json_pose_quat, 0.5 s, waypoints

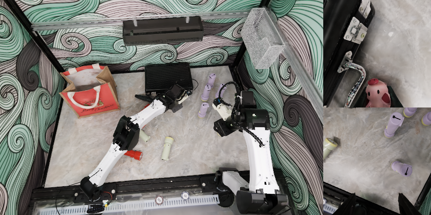R 210 -297 229, 33 15 -93, 42 -91 0, 60. L 469 -136 24, 50 -28 -82, -82 -47 -34, 25. Camera -111 -27 979, 50 -2 -87, -7 -100 -2
{"right": {"position": [0.210, -0.297, 0.229], "rotation": [0.040, -0.959, -0.211, -0.183], "gripper": 0.060}, "left": {"position": [0.469, -0.136, 0.024], "rotation": [0.018, -0.802, 0.517, -0.300], "gripper": 0.025}}

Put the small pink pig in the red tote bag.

{"right": {"rotation": [0.040, -0.959, -0.212, -0.184]}, "left": {"position": [0.462, -0.144, 0.053], "rotation": [0.018, -0.802, 0.516, -0.301], "gripper": 0.019}}
